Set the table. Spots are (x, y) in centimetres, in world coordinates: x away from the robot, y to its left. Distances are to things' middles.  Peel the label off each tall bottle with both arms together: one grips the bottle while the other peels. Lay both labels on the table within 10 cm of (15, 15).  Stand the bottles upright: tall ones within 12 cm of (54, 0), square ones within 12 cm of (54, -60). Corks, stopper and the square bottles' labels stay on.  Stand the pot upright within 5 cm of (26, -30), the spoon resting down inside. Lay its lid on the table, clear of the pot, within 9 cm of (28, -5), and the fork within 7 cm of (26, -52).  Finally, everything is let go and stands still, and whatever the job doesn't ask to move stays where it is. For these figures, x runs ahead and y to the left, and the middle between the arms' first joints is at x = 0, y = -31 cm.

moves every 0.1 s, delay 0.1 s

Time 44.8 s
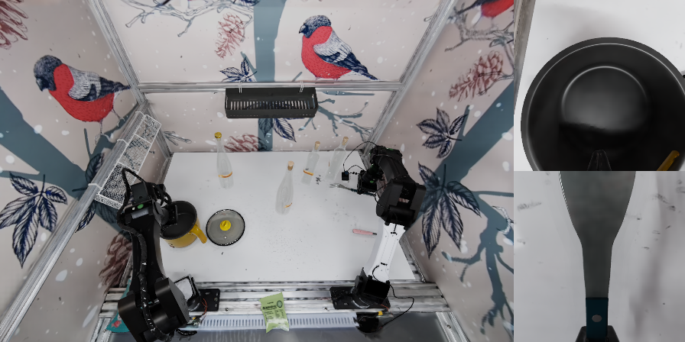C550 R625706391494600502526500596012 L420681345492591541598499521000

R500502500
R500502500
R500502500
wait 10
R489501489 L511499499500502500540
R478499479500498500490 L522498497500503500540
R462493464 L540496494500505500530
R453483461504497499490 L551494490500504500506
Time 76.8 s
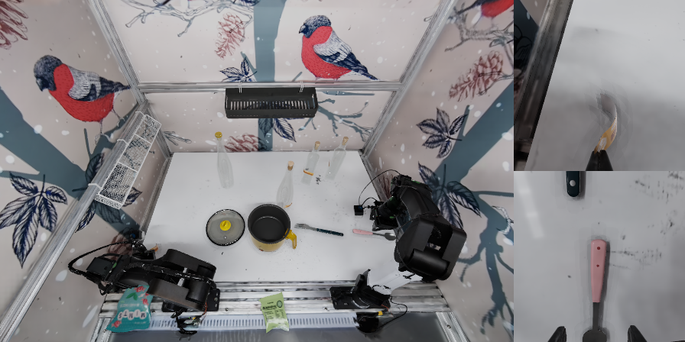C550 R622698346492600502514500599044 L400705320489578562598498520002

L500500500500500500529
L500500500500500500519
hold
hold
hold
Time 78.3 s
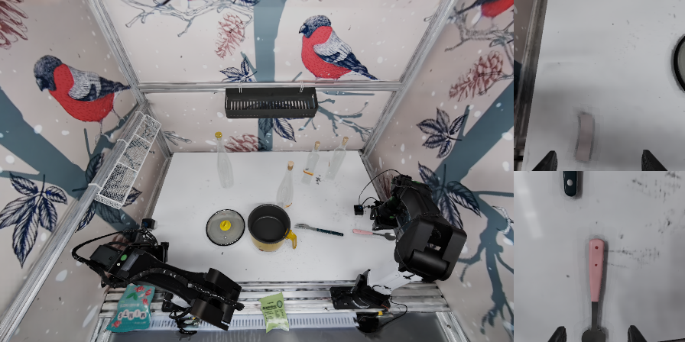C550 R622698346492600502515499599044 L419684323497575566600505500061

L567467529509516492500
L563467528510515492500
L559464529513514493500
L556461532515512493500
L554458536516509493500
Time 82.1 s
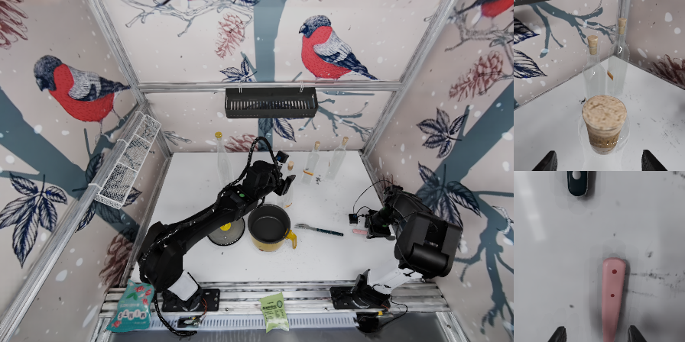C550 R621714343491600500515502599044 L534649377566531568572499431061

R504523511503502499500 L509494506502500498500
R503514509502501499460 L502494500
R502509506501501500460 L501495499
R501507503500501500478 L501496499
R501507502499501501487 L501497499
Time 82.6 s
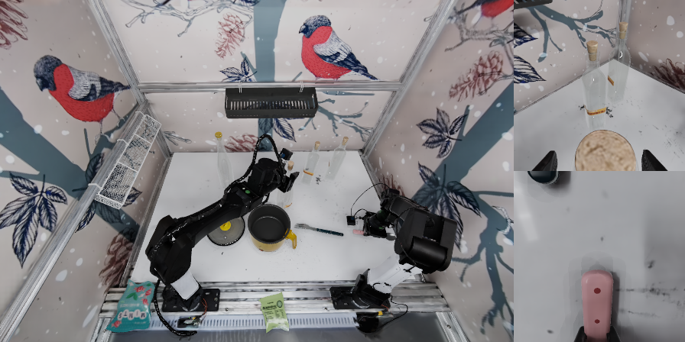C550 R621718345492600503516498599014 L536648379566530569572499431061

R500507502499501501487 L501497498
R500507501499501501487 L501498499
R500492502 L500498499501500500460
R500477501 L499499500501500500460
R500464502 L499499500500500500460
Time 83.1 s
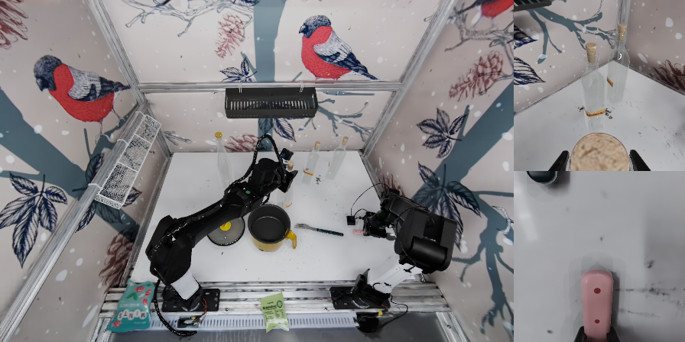C550 R622718345492600503516499599014 L537648378566529569572499431036

R500454501 L499499500500500500472
R498463498 L500499499500500500473
R497476494 L500499499500500500473
R496488492 L500487499
R497492495 L499475500
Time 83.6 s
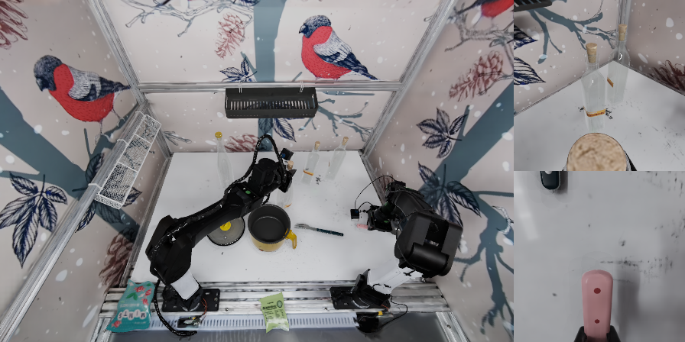C550 R622708346492600502517499599014 L537648378566529569572499431028

R498492498 L500460500
R499492499 L500446500
R499492500 L502449501505500495490
R500493502 L501458501506501494490
R500495502 L501473500505501495490
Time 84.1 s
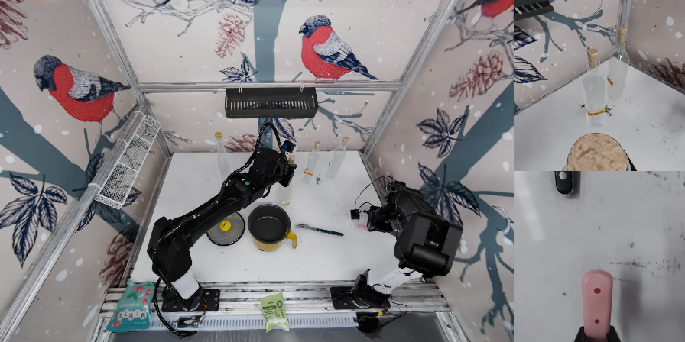C550 R622706345491600501517500599014 L536640378565534568572499431028

R500498501 L501478500505501496490
L501474501506500495490
L502471502507500493490
L502471502507500493490
L503474501507501494490
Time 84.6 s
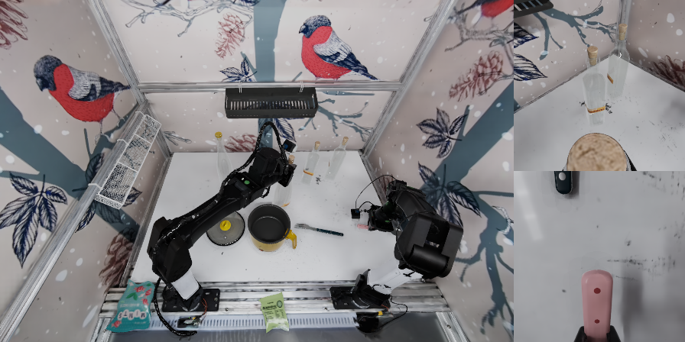C550 R622706346492600502517500599014 L536640378565536567573499431028

L502478501506500495490
L501484500504500496490
L500490500503500498490
L500495499
L499498498
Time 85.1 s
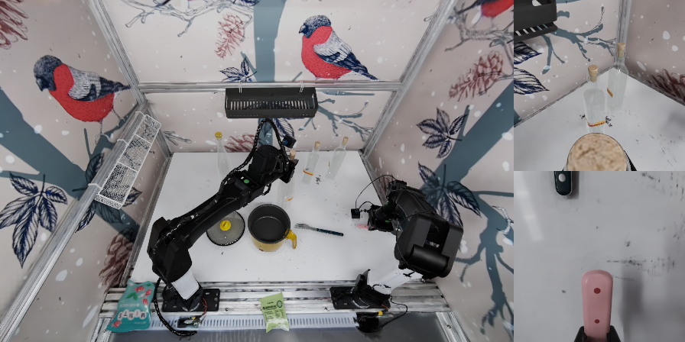C550 R622706346491600502517500599014 L537635379566530569572499431028

L499498498
L499498498
L499499498
L499499499
L499499499
L499499499
L499499499
L499499499
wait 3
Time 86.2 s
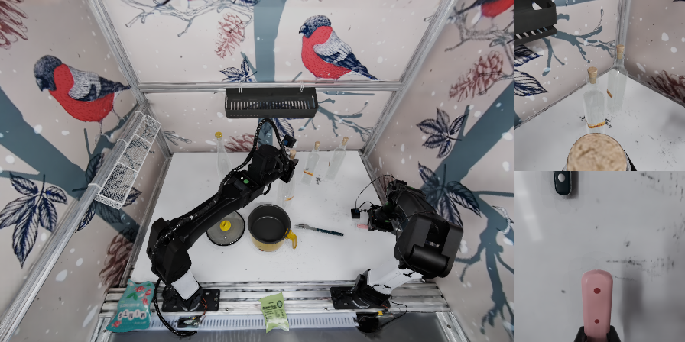C550 R622706346491600502517499599014 L537634378566529569572500431028

L500502500
L500502500
R486494503500505501490 L488502510499499500490
R473487507501511503490 L476501520
R452477512502519506490 L454499527499497500490
R438470514502527509490 L434497533500496500490
R431465516502533511490 L423497523500497501490
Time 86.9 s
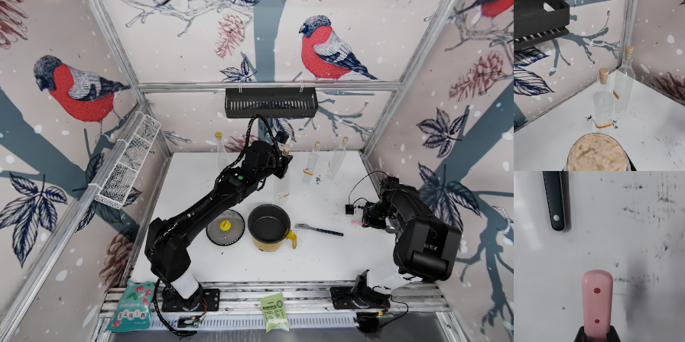C550 R610701349489599506526497596014 L525633386564528572575498434028

R431462518502537511490 L422498512499499502490
R432462519503540511490 L428502498497503502490
R432462519503541511490 L431506490495505502490
R433463520504541511490 L433512486494507502490
R434462522506542510490 L432515486493507502490
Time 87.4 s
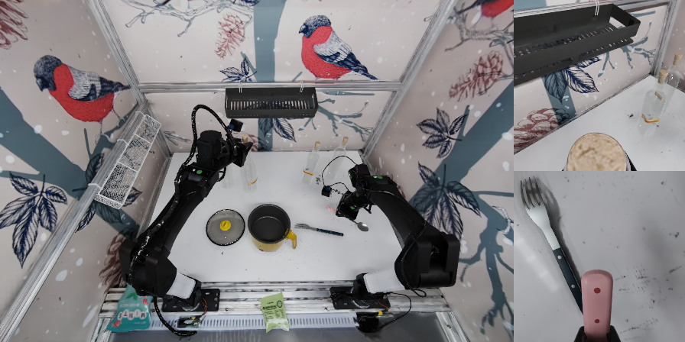C550 R580687354482597516559498581014 L489625390558523578580501440028

R436462524507543509490 L432519490492507501490
R437462527509544507490 L434521492492507500490
R437463530510545506490 L440527499492508500490
R437467531510546505490 L445529505492509499490
R436473529512547504490 L456537515492509498490
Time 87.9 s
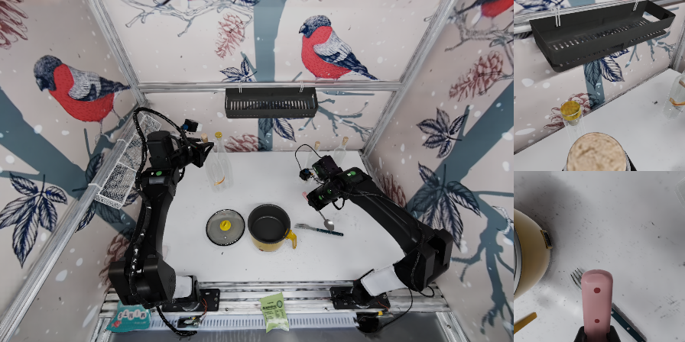C550 R553674358482594529584499555014 L459625389554524581583503444028

R437477526514548503490 L462544523491509497490
R443490522517545502490 L478547518492509497490
R450501520520542502490 L490542511494508496490
R462519515522536500490 L501531503496508496490
R466527513525531500490 L504527499496507496490
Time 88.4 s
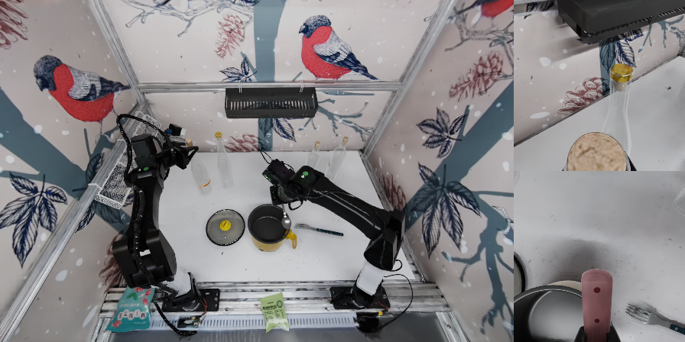C550 R523672360498588548599496511014 L445636395556527579581503442028

R475536505523523501490 L504528499495506496490
R483545497519517502490 L503530499494505496490
R492540496514512502490 L503531499494505495490
R492529500512509503490 L503530499494505495490
R491514505512507505490 L503525499494504495490
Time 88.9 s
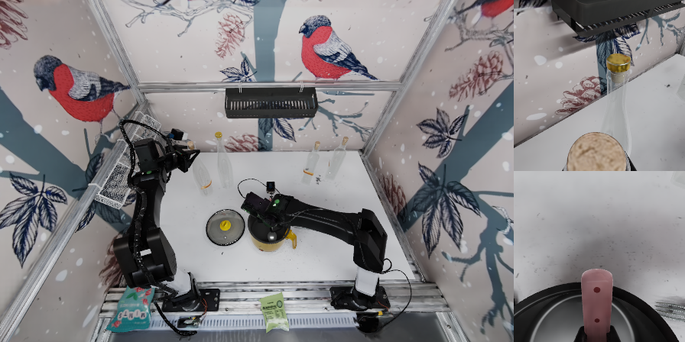C550 R517689354509581558600492496014 L445641395557526578580503440028

R493510506510506504490 L502521499494504496490
R495506507509505502490 L502518498494504496490
R496501509508504501490 L502518498493504495490
R497499509507503500490 L502519498493504495490
R498500508507503499490 L502519498493504495490
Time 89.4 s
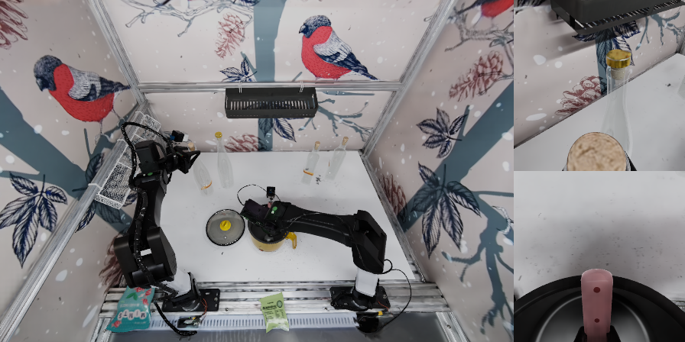C550 R516692353507579561600497493014 L446641395557525578580504440028

R498500508506503499490 L502519498493503496490
R498500508506503499490 L501517500493502496490
R499501507505502499490 L500514500494501497490
R499501505504501499490 L500509499496501498490
R499499503 L500504499497500499490
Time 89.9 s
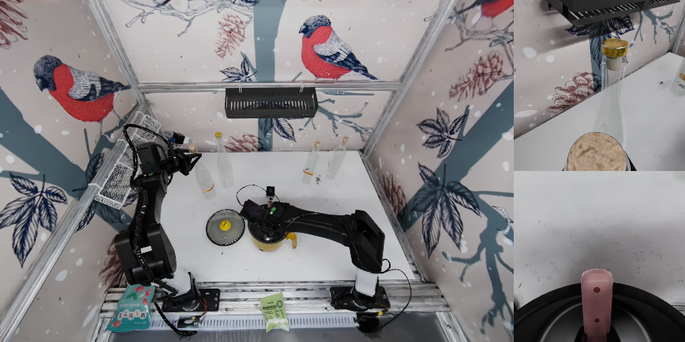C550 R515692355509576564599497490014 L446645395561527575578498438028

hold
hold
hold
hold
L500498500
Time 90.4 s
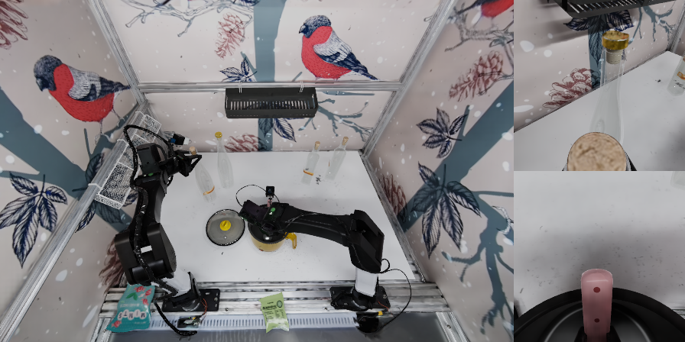C550 R515691355509575565599497490014 L446646395561528574578496438028

L500498501
L500498501
L500498501
L500498501
L500498501
L500498501
L499498501
L499498501
L499498501
L500498501
L500498500
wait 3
R500501499499500500531 L500499500501500500535
R500501499499500500531 L500499500501500500535
R500501499499500500524 L500499500500500500529
L500509498496499499500
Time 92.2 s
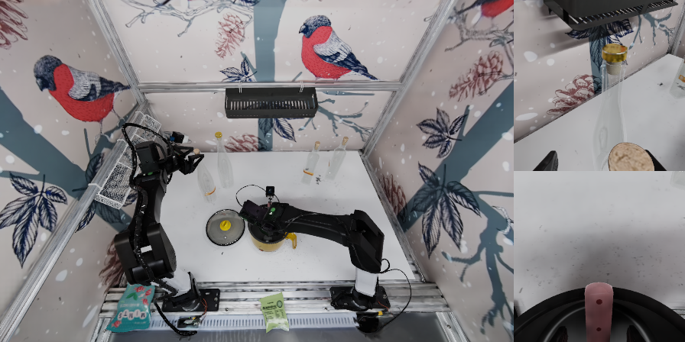C550 R515691355509575565599496490043 L446642396561524575577502437061

L500515497494499498500
L500514497494499498500
L500514497494499498500
R499487492 L491509487494499499500
R498474483 L483503477495499499500
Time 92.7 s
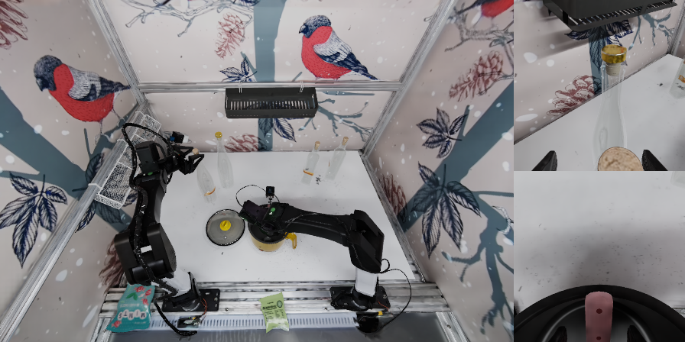C550 R516692355510576564599495490044 L446644395561526575578499437062

R492461480503497500500 L479500470498499499500
R487451481506495502500 L481501467501499500500
R480449493513487502538 L492519465503498499462
R475447505519481502538 L498535465504495498462
R465447517525475504520 L502550467507493497479
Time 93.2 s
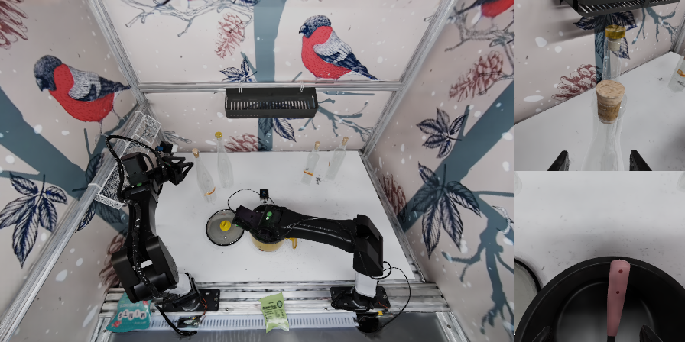C550 R509682348502573568600495503081 L439650381557527578581495442025

R457449524528471506500 L501551473511491498500
R448453529530468508500 L497552482514493500500
R440452533531467511500 L493551490515495502500
R431450538531466516500 L487551503516501503500
R426447543531466520500 L486553510516507504500
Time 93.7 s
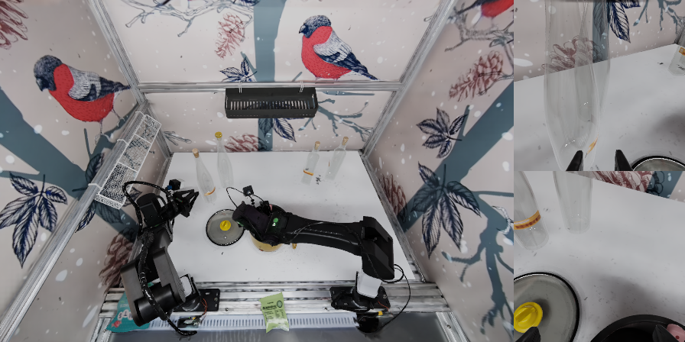C550 R495676355474555579593494535082 L441677370553522582585492447024

R421453544531465522500 L487545515515511504500
R420461542530464522500 L491533514516513505500
R426458535528466523500 L496509510517511507500
R434446529526469526500 L497494508516508508500
R455441514521478522500 L499488503513505507500
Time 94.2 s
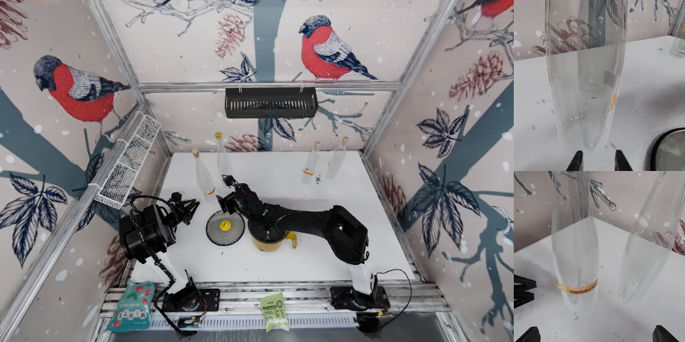C550 R468676374435527571573498568082 L437697374561514578579494439024

R473444503516485518500 L499492502508503505500
R487454496512491512500 L498497502505501503500
R492463496509494510500 L497499502503501502500
R495468499508496508500 L497500502502500502500
R496469500507498508500 L498502501
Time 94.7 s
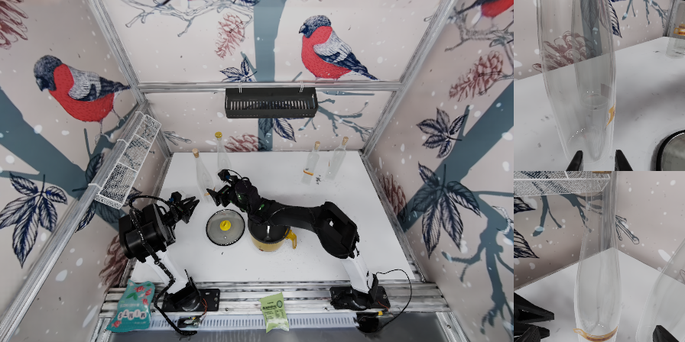C550 R462669376425514564565499576082 L437694374563511577577502437024

R497472500506499507500 L500503500
R499480501505500505500 L500503500
R500489501503500503500 L500503500
R501495500 L500502500
R501498500
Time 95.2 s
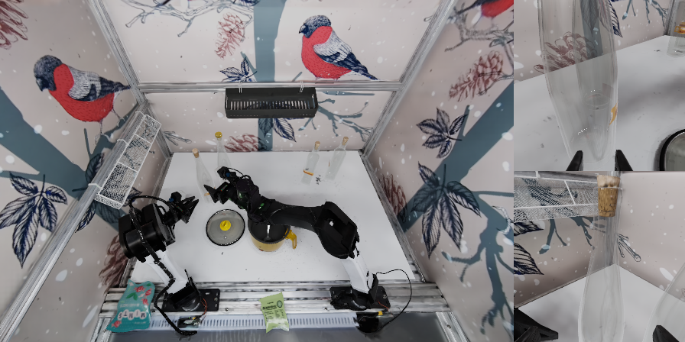C550 R461662376423506564564498577082 L437694374563511577577503437024

hold
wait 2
R494507508
R487514516
R475521526
R468535533498500497500
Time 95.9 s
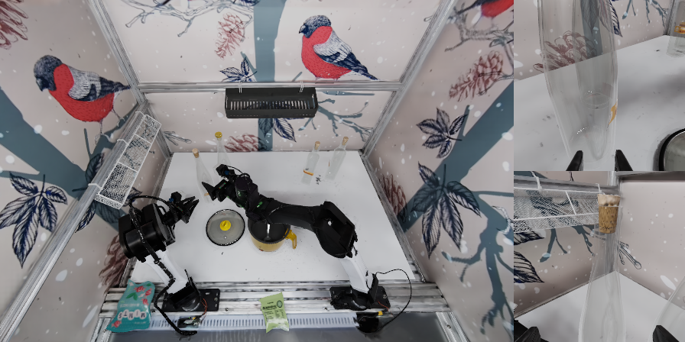C550 R457659379423501564564499577082 L437695374563512577577502437024

R466541536496500495500
R465540534495500494500
R472533526495499494500
R478529518495499494500
R488529510495499493500
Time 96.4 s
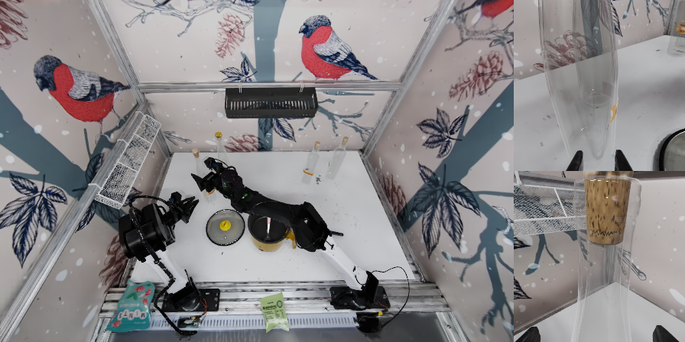C550 R444664391423499564564499577082 L437695374562512577578502437024

R493529505495499493500
R497531503495500493500
R498529503495500494500
R498527503496500495500
R498526503496500495500
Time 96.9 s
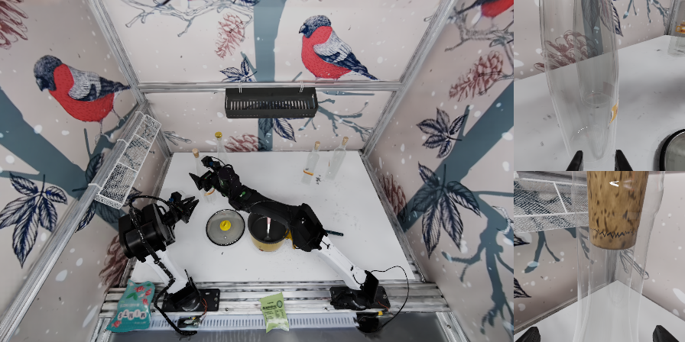C550 R443665392423501564564498577082 L437695374562512577578502437024

R499523503497500496500
R499516502498500497500
R500505501499500499460
R500498500500500501460
R500495499500500501460
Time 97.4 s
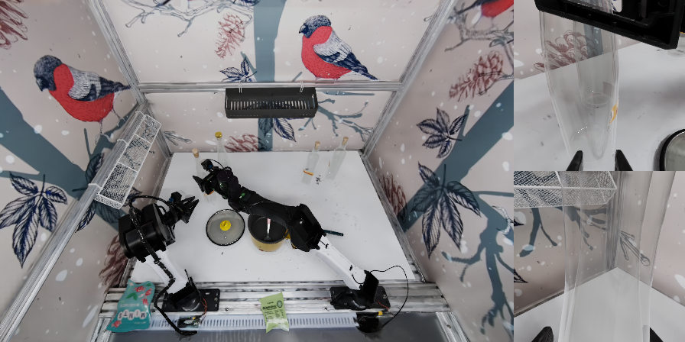C550 R442672393423507563563498577057 L437695374562512577578502437024

R500496499500500501460
R500495499500500501460
R500496499500500501460
R500496499
R500496500
R501496500
R501496500
R500496500
R500496500
R500496500
R500496500
R500497500
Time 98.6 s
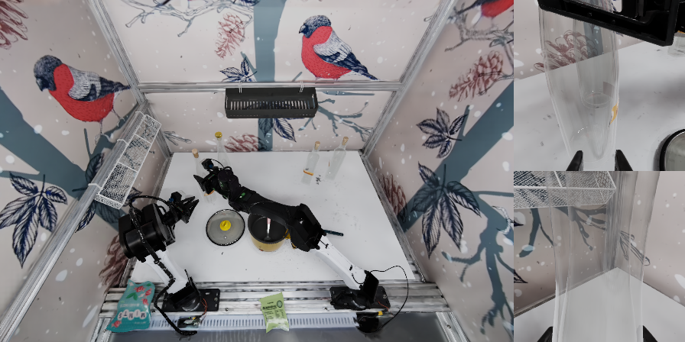C550 R443672393423508564564498577056 L437695374562512577578502437024

R501496500
R500496500
R500497500
R500496500
R500496500
R500497500
R500497500
R501496500
R500497500
R500497500
R500497500
R501497500
R500497500
R500497500
R500497500
R500497500
R500497500 L507501501501498500500
R500497500 L513502503500495500500
R500497500 L517502507500494500500
R500497500 L518500512501493500500
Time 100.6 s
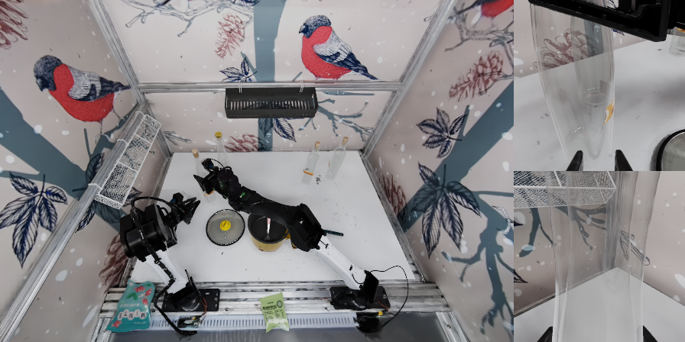C550 R443672393423508564564498577056 L441696374561513578579501438024

R500497500 L512498516502493500500
R500497500 L508499518501494500500
R500497500 L504501516500495499500
R500497500 L502501515500496499500
R500497500 L499499512501497500500
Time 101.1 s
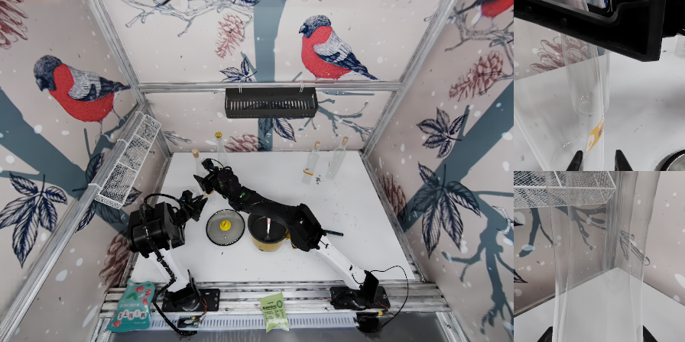C550 R443672393423508564564498577056 L446696378558513581581502442024

R500497500 L498499510
R500497500 L497499507
R500497500 L498499506
R500498500 L499500505
R500498500 L499500505
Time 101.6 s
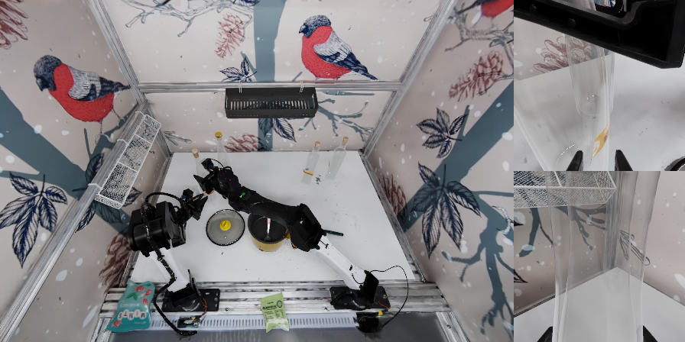C550 R443672393423508564564498577056 L446696379556513582582503443024

R500497500 L499500504
R500498500 L500500503
R500498500 L500499502500500499477
R500498499 L500499502500500499477
R499498499 L500500500500500500492
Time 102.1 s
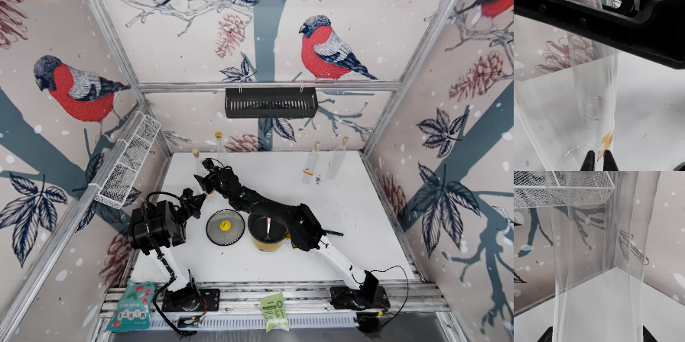C550 R443672393423508564564499577056 L446696380557512582582502443002

R499498499
R499498499
R499498499
R499498499 L501499491
R499498499 L502499483
R499498499 L504499474
R500498501 L506499468
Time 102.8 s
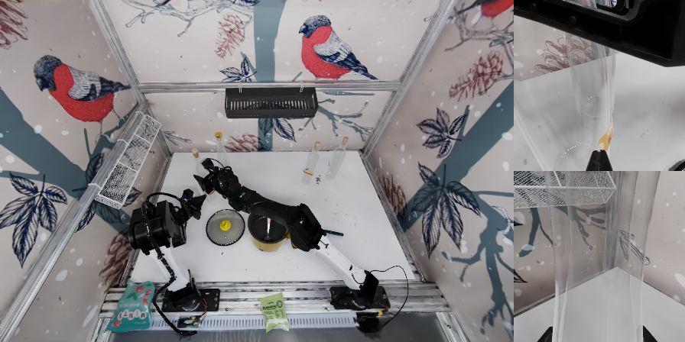C550 R442672392423508563563499578056 L447696378556512582582502443002

R502498503 L504498476
R502498502 L502495486
R501498501 L502495493502502501500
R501498501 L502496493
R500498501 L502497493
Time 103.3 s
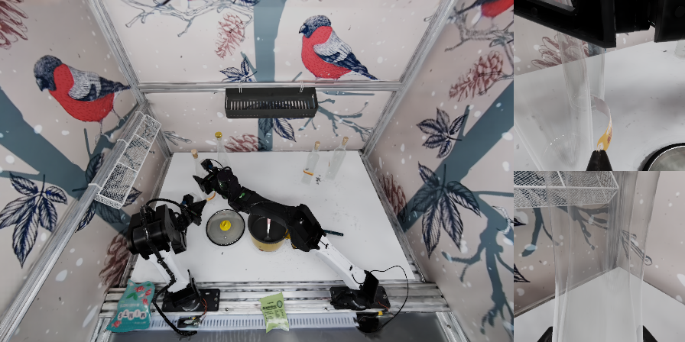C550 R442672392423508563563499578056 L447697373555513582583501444001

R500498501 L502497494
R501498501 L502498495
R500498500 L501499497
L501500498
R500498501
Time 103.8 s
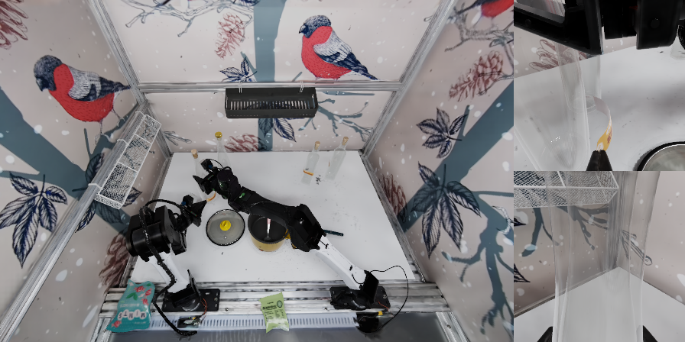C550 R442672392423508563563499578056 L448696372557512582582502443001

R500498500
R500498500
hold
hold
hold
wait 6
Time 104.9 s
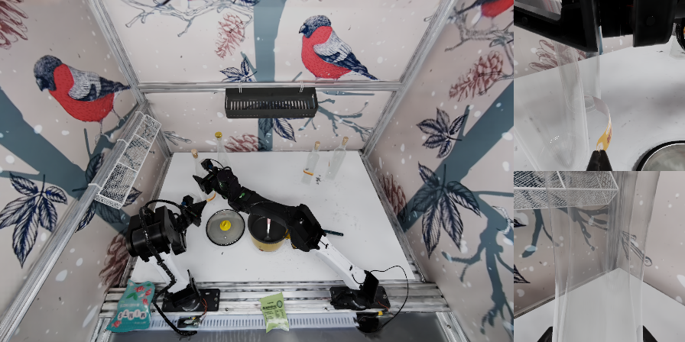C550 R442672392423507563563499578056 L448696372557512581582502443001

hold
R500500500499500499526 L495500493498498501500
R500500500499500499526 L490500486495496502500
R500501500499500499523 L483500478492493504500
R500521500496500494500 L480502475489493505500
R507536495493500490500 L480507473486493504500
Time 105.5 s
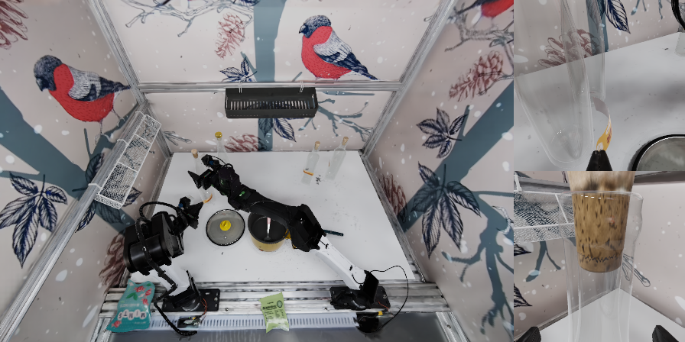C550 R442662392422496563563500578081 L443692366550516585586506449001

R513537489493500489500 L482513471483493503500
R528529477494500491500 L484517470480494501500
R539508468497500495500 L484517469479494501500
R545491464 L482514469478494501500
R543481465 L480510468479493501500
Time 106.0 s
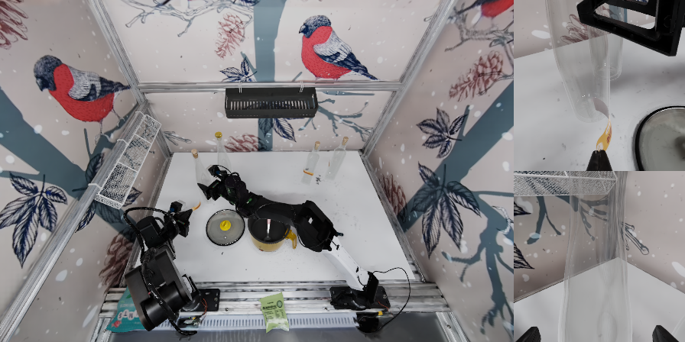C550 R454673384423510562563498578081 L434691357538533587591505459001

R528486478 L480509464477493502500
R513501488 L480509459476493502500
R502514495498501497500 L481509452474495502500
R500525496496501494500 L483509446472496502500
R500528496495500493500 L489512439471500502500
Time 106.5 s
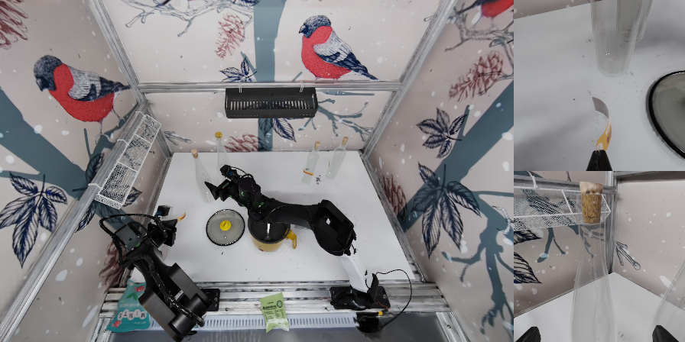C550 R461663379423500563563499577081 L421690343522555581596504471001

R499528496495500493500 L494514435471503502500
R499525497496500493500 L502522444475505500500
R499519498496500494500 L507525456480507499500
R499515499497500496500 L511529473487507498500
R500511500498500497500 L509532485492505497500
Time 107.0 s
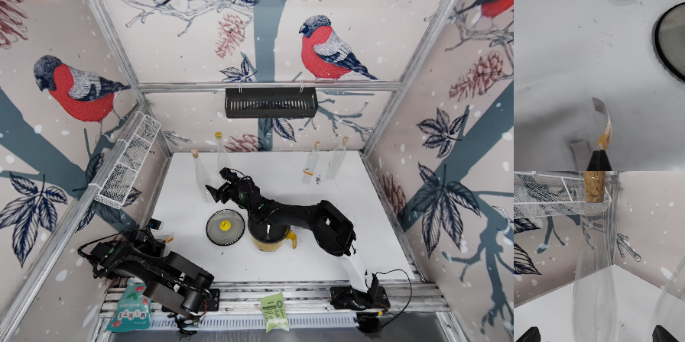C550 R461667378423505563563499577081 L416697326518575564596502470001

R500507500 L508528492496503497500
R500504501 L503521496498502498500
R500503501 L499511499
R500502501 L499506499
R500502501 L501504499
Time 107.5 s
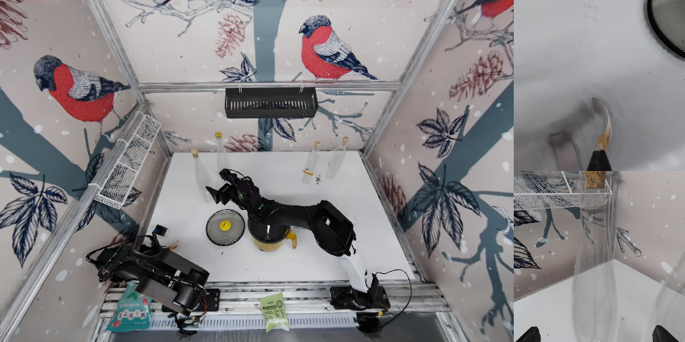C550 R461669378423507563563499577081 L418704324520577561595501467001

L502503498499499497500
R500502500 L503503498499499497500
R500502500 L503503498498499496500
L503502499498500497500
L503501499499500497500
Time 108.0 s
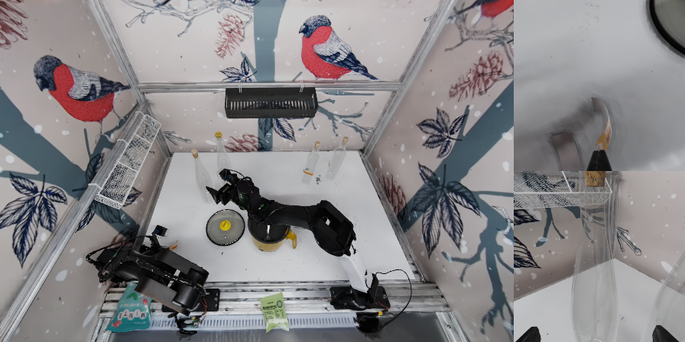C550 R461669378423508563563499577081 L417705324520577561595501468001

L502500499
L502500499
L502500499499500498530
L502500499499500499530
L501499500500500500520
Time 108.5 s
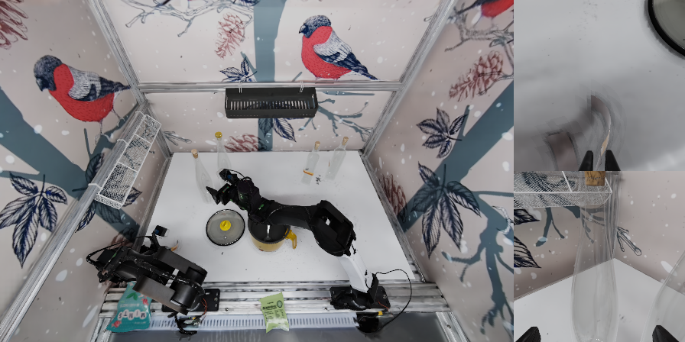C550 R461669378423507563563499577081 L418705323522577560595498468029

L500498501
L499498501
L499498501
L497490496
L496482491
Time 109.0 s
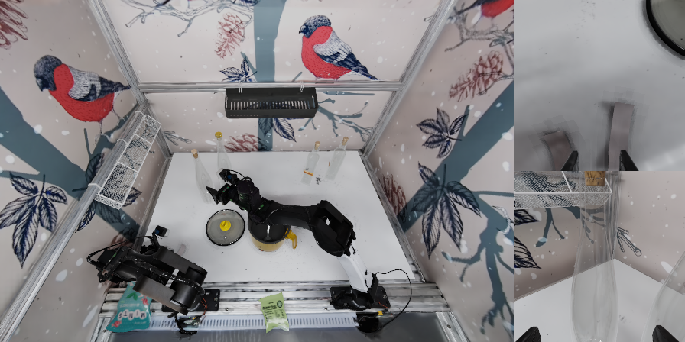C550 R461669378423507563563499577081 L418705323522577560595498468030

L492468482
L491458476
L496459475
L503465477499505497500
L510481486499505495500
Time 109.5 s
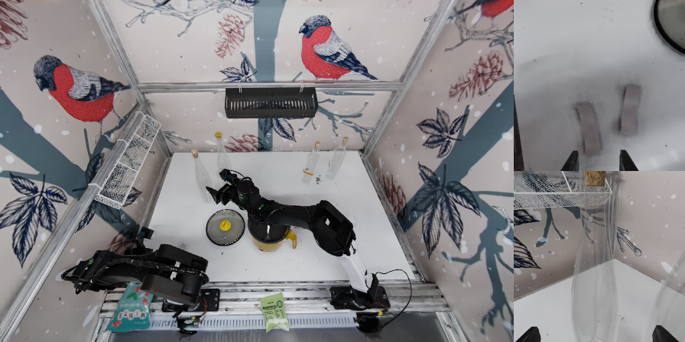C550 R461669378423507563563499577081 L411690315516577562596503472030

L512491493499505495500
L511498497500504496500
L506499498500502497500
L503499498
L502499499
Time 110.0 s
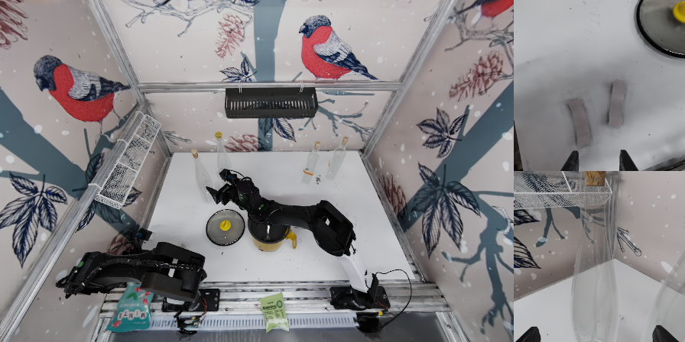C550 R461669378423507563563499577081 L414688313521577561595500468030

hold
hold
hold
hold
hold
